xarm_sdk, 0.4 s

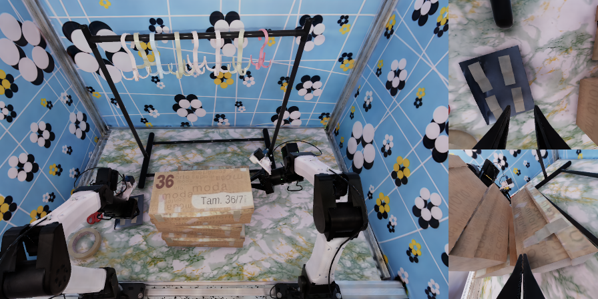R 332 -131 138, -2 91 -40, 84 -21 -50, 0. L 263 298 53, 24 -15 -96, -11 -99 12, 35. Camera -118 -51 879, 64 1 -77, 0 -100 -1
right.set_servo_cartesian([332.4, -131.3, 138.4, -128.7, -49.7, 32.5])
right.set_gripper_position(0)
left.set_servo_cartesian([262.5, 298.1, 52.5, 172.7, -14.4, -4.6])
left.set_gripper_position(323)

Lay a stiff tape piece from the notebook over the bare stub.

right.set_servo_cartesian([334.5, -134.5, 126.8, -133.7, -48.7, 36.3])
left.set_servo_cartesian([261.4, 305.6, 49.5, 180.1, -12.9, 4.0])
left.set_gripper_position(333)
